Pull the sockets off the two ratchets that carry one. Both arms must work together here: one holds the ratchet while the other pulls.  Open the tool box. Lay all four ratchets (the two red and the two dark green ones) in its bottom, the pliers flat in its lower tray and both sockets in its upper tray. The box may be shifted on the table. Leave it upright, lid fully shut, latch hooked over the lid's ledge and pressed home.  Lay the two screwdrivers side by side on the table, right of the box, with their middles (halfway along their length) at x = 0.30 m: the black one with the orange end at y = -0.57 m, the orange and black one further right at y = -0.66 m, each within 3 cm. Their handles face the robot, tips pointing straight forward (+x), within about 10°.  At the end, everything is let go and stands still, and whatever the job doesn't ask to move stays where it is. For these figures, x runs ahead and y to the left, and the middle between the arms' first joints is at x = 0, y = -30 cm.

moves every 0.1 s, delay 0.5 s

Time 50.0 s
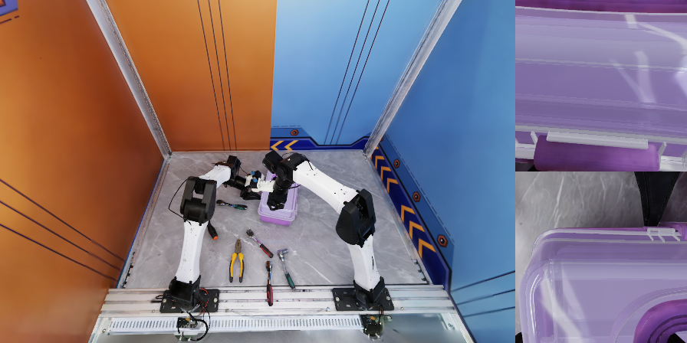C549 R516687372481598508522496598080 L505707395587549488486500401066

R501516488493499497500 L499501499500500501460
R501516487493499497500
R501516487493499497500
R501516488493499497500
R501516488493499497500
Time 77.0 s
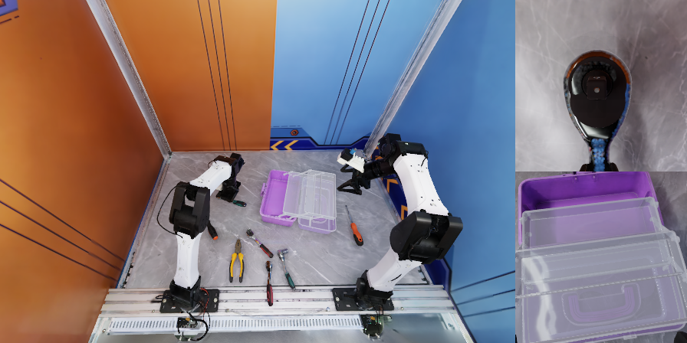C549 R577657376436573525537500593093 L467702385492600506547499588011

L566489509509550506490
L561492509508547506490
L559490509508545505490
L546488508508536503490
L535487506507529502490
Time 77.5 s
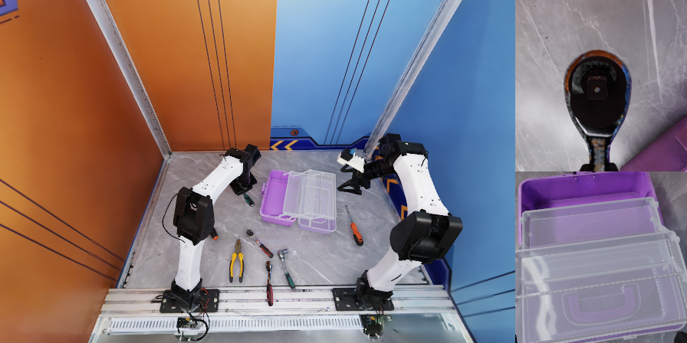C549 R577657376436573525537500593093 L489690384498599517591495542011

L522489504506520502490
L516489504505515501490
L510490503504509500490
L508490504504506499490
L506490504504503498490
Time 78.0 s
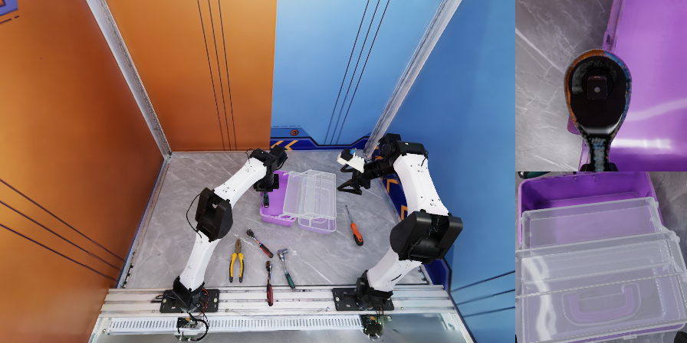C549 R577657376436573525537500593093 L510690385504598521600498491011

L506490505504502498490
L507490505504502498490
L507490505504502497490
L506492505504501498490
L504494503503501498490
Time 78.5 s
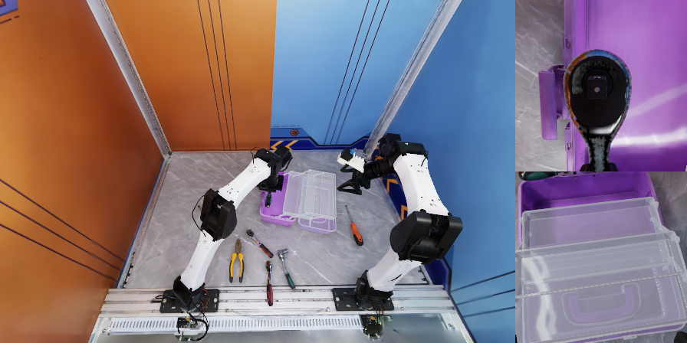C549 R577657376436573525537500593093 L512690385504598521598500481011

L504494503503501498490
L504495503503500498490
L502495502
L501496501
L499496500
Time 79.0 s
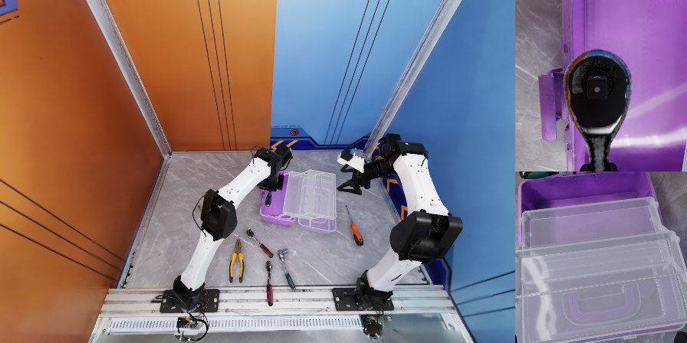C549 R577657376436573525537500593093 L513689386505597522598500480011

L498497499
L498497499
L498497499
L498497499
L498497498
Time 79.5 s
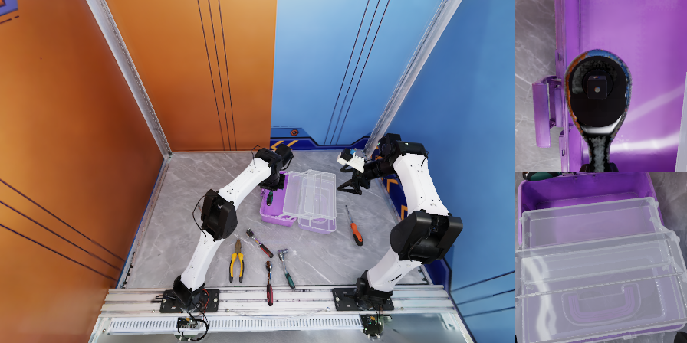C549 R577657376436573525537500593093 L514689387506597524598499479011

L498497499
L499497500
hold
hold
hold
L505512500497500499490
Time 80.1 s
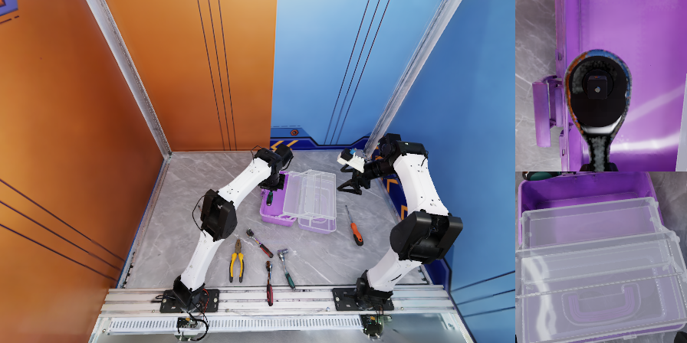C549 R577657376436573525537500593093 L514688387506597524598499479011

L511524500495501498490
L515534500492501498490
L518544499490501497490
L518550498488502496490
L518549498488502494490
L516546497489502491490
L514548497488502489490
L514547496488502489490
L514539499490502488490
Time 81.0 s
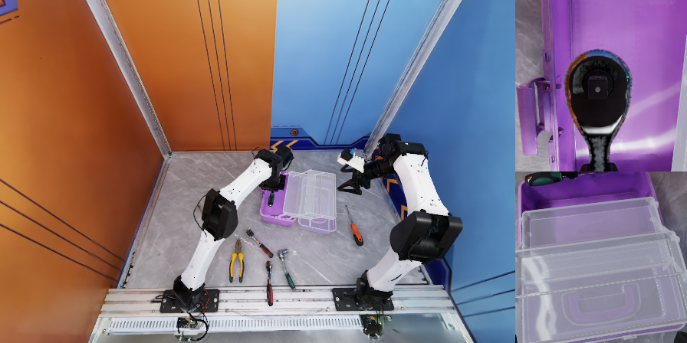C549 R577657376436573525537500593093 L517693387509598520598495479011

L514533501493501489490
L514532499493502490490
L514530497493502491490
L514527498493501491490
L510525499494501493490
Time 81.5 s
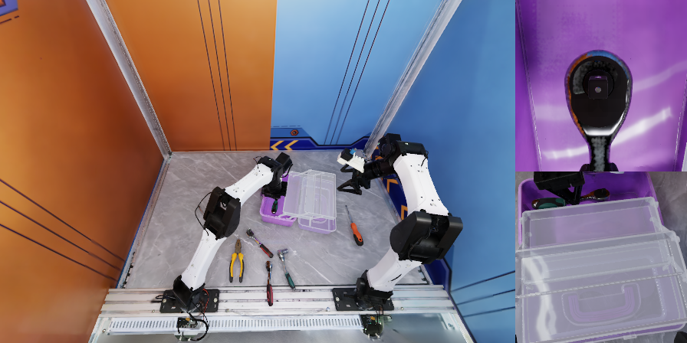C549 R577657376436573525537500593093 L521704385519598511596483478011

L506523498494501496490
L503523498494500498490
L501522498494500499490
L501522498494500499490
L500522498494500499490
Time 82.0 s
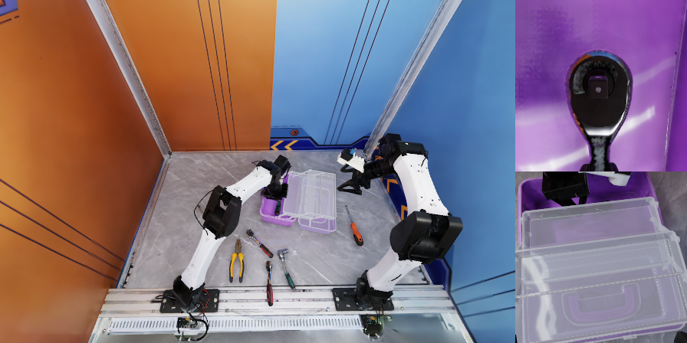C549 R577657376436573525537500593093 L525708385529595508594474478011

L500520497495500499490
L500514497497500500490
L500506498
hold
hold
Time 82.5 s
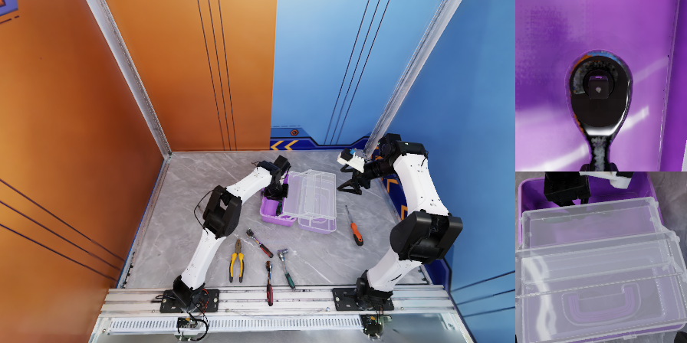C549 R577657376436573525537500593093 L526710385531595506593471478011

hold
L501499500500500500514
L501499500500500500512
L501499500500500500510
hold
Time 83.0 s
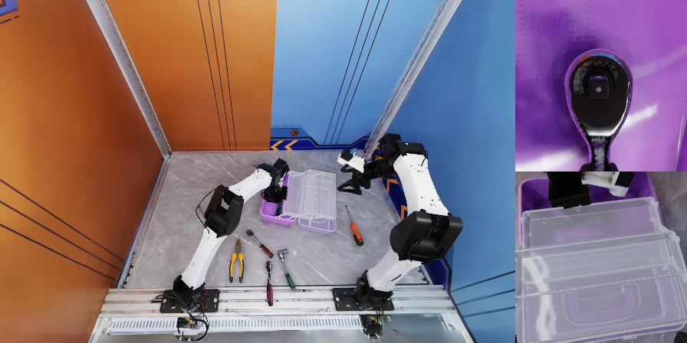C549 R577657376436573525537500593093 L525714384531595503593471479011

hold
hold
L495488501502500503500
L490477502504499507500
L485461503507499510500
L481450502510498512500
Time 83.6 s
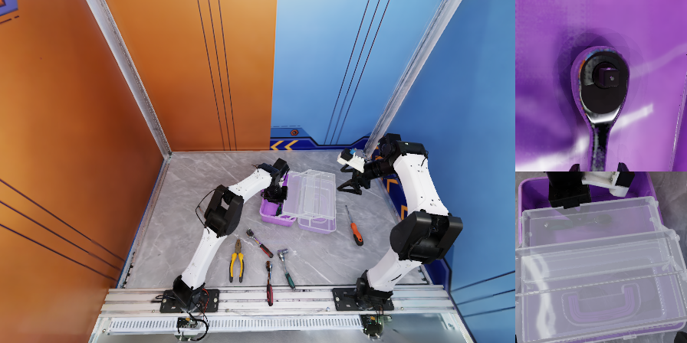C549 R577657376436573525537500593093 L526714384531595503593470479022

L478445497512498514500
L477440491513498515500
L479441476511498512500
L480446464509497509500
L479461445504496508500
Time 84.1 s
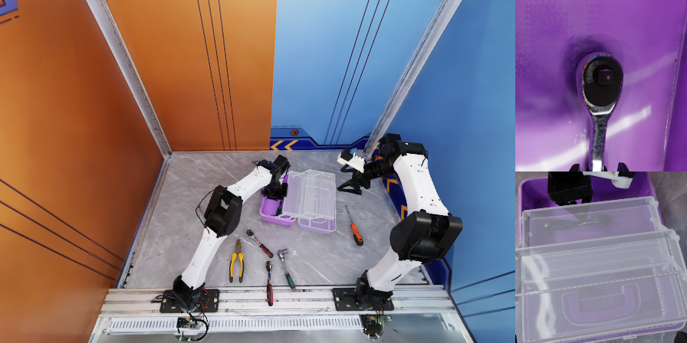C549 R577657376436573525537500593093 L524707387527596508595475479022

L479477432501496507500
L481489423499495506500
L483493422499495505500
L486490424500494502500
L487489426501493501500
